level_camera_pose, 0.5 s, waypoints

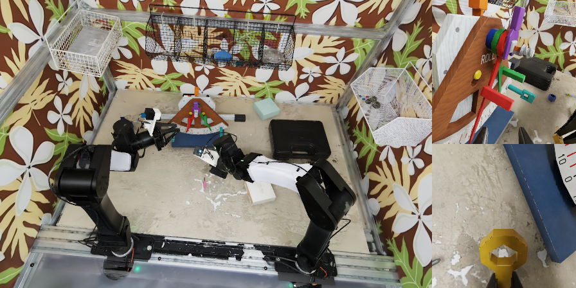R 12 799 478, -40 74 54, 37 -41 84, 12. L -133 702 554, 88 4 48, 47 -20 -86, 29. Camera 876, 2 82 57, 100 -3 0
R503700369460574554537459584012 L467676389588504548547480414029

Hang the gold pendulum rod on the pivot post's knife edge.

R496683376462541583576462553000 L467675389588504548547480414029
